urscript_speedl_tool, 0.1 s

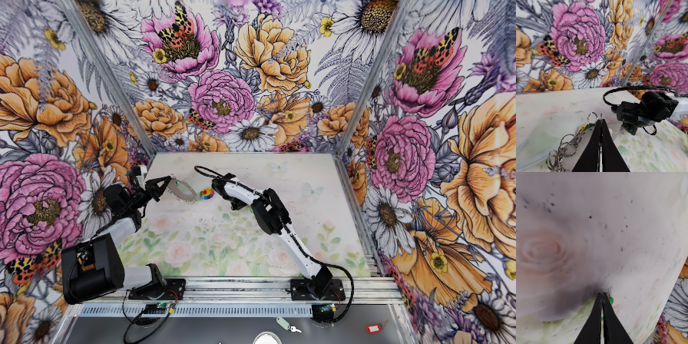R -48 856 527, 44 85 28, 82 -51 27, 3. L -370 633 501, 64 1 77, 71 -37 -59, 2. Camera 875, 0 76 65, 100 0 0

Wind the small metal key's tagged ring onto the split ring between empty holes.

speedl(in_tool([0.006, 0.023, -0.007, 0.00, 0.01, 0.05]), a=5) # right
rq_move(210) # right
speedl(in_tool([0.000, 0.000, 0.000, 0.00, 0.00, 0.00]), a=5) # left
rq_move(255) # left
